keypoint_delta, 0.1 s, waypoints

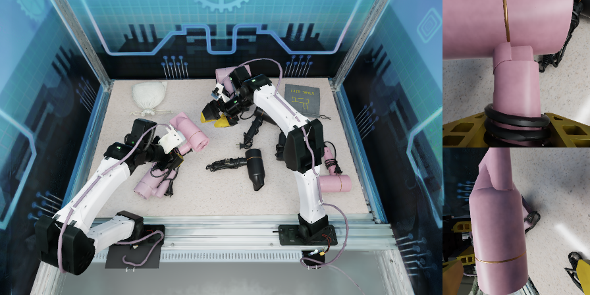R -41 741 528, -80 56 -22, 47 81 35, 89. L -161 777 420, 49 78 40, 59 4 -80, 42. Camera 943, 0 87 50, 100 0 0

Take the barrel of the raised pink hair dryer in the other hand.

R497495496498489496496500498 L500500500475498534525502467
